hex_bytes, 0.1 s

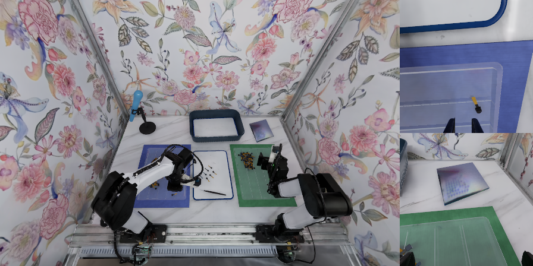R 398 783 503, 21 30 93, 98 -9 -19, 94. L -102 811 331, -1 100 -2, -6 -2 -100, 15. Camera 873, 1 76 64, 100 -1 0

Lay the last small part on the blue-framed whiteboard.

8008008008008008000007C182C82A7FE7FC791D4A
